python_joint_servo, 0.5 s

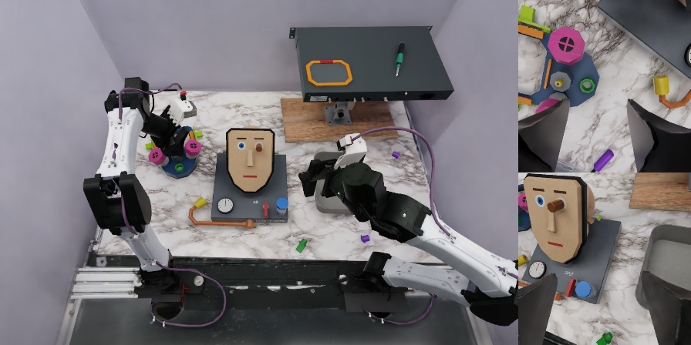R joints 55 50 56 -31 32 25, 219 -120 284, 87 34 -36, 29 -94 -19, 90. L joints 6 102 99 -72 33 58, 371 286 193, 28 -49 -82, -83 -55 5, 62. Camera -164 42 956, 49 -1 -87, -1 -100 1
right.servo_j([0.961, 0.867, 0.986, -0.534, 0.557, 0.430])
right.gripper.move(0.090)
left.servo_j([0.111, 1.780, 1.734, -1.251, 0.571, 1.009])
left.gripper.move(0.062)

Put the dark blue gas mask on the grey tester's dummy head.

left.servo_j([0.114, 2.021, 1.909, -1.343, 0.456, 1.274])
